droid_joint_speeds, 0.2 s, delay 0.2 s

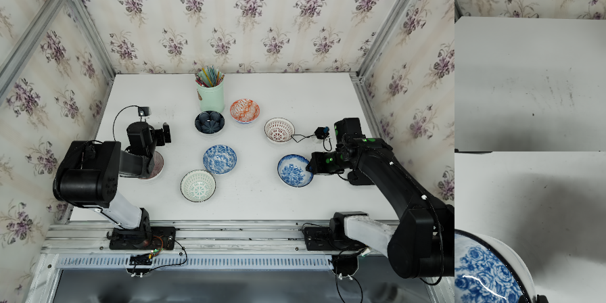R joints 2 63 38 -49 -20 0, 208 -234 81, 26 36 -90, 14 -93 -33, 5. L joints -2 90 21 46 -8 0, 386 317 82, 92 12 -38, 11 -99 -5, 90. Camera -179 29 818, 52 1 -85, 0 -100 -1

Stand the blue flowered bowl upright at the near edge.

[-0.72, -0.17, -0.10, -0.34, -0.15, -0.77, 1.00, 0.00, 0.00, 0.00, 0.00, 0.00, 0.00, 0.00]
